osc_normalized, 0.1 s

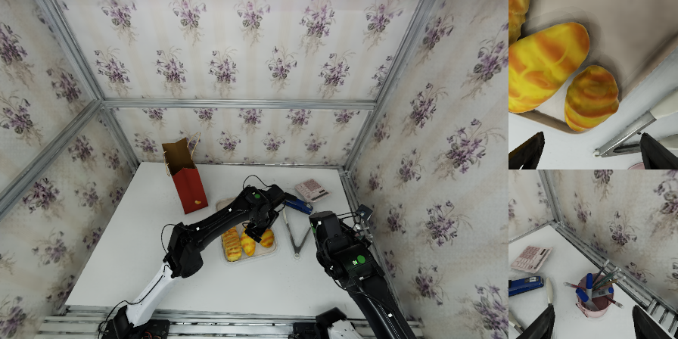R 227 -361 278, 62 -63 -46, -71 -71 0, 70. L 325 -109 85, 11 -15 -98, 79 -59 18, 83. Camera -87 -67 873, 68 0 -73, 1 -100 1

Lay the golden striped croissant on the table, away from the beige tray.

[0.000, 0.000, 0.000, 0.000, 0.000, 0.000, -0.47, 0.010, -0.008, -0.050, 0.010, 0.001, -0.010, -0.74]
